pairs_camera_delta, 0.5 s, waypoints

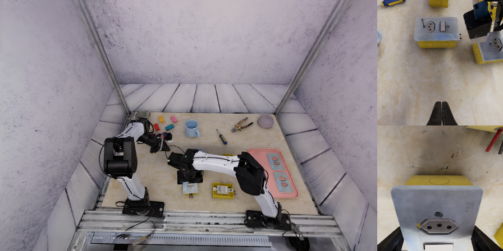R 7 300 848, 2 66 75, 100 -7 4, 75. L -118 136 897, 72 49 50, -5 75 -66, 0. Camera 890, 0 -65 -76

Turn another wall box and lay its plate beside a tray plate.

R: position x=+0 y=-1 z=-1 rotation rx=-0.2 ry=-19.6 rz=-22.0 grip=-12 | L: position x=+0 y=+0 z=+0
